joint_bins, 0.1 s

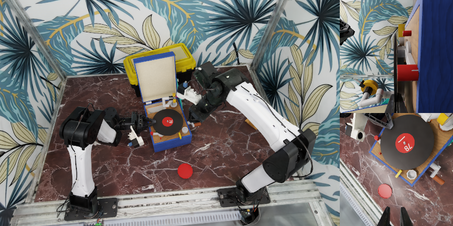R joints 28 87 90 -78 -19 -14, 250 -112 239, 6 41 -91, 70 -66 -26, 16. L joints -16 126 44 84 77 89, 324 45 107, -4 -100 2, 1 -2 -100, 5. Camera -139 -7 882, 55 -3 -84, -8 -100 -1

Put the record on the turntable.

119 138 127 129 121 99 43 128 128 128 127 128 128 48
